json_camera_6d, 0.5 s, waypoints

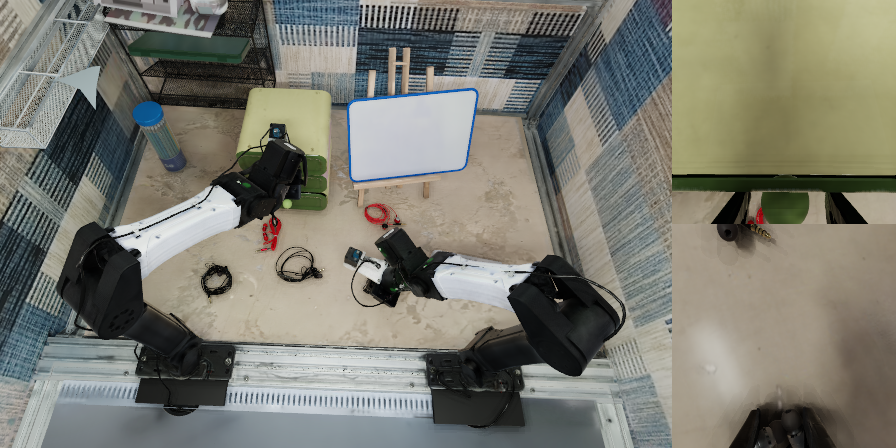R 80 142 942, -46 24 86, 42 -79 44, 28. L -120 -114 890, 2 -36 93, 100 8 1, 44. Camera 907, 1 -48 -88
{"right": {"position": [0.080, 0.142, 0.942], "rotation": [-0.786, -0.561, -0.260, 0.419, -0.792, 0.445], "gripper": 0.028}, "left": {"position": [-0.120, -0.114, 0.890], "rotation": [0.075, -0.931, -0.358, 0.997, 0.077, 0.009], "gripper": 0.044}}

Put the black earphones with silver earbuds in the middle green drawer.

{"right": {"position": [0.085, 0.137, 0.928], "rotation": [-0.789, -0.564, -0.244, 0.426, -0.788, 0.444], "gripper": 0.024}, "left": {"position": [-0.117, -0.108, 0.875], "rotation": [0.048, -0.917, -0.396, 0.998, 0.063, -0.024], "gripper": 0.044}}
